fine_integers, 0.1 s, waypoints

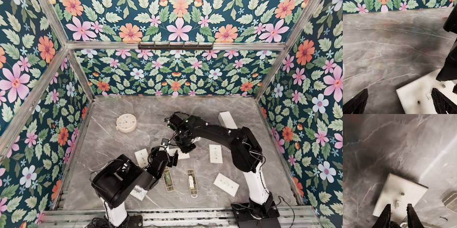R 313 -17 59, 3 3 -100, -89 -45 -4, 23. L 321 65 58, 82 -37 -45, -39 -92 5, 91. Camera -108 106 923, 61 -8 -79, -11 -99 2
31308,-1677,5925,-26423,16185,-89,2309,32121,6471,5797,24380,-4564,14915,9114

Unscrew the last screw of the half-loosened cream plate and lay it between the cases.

31265,-2075,5125,-26697,16193,-11,2206,32362,6848,5197,24799,-4647,14651,9176
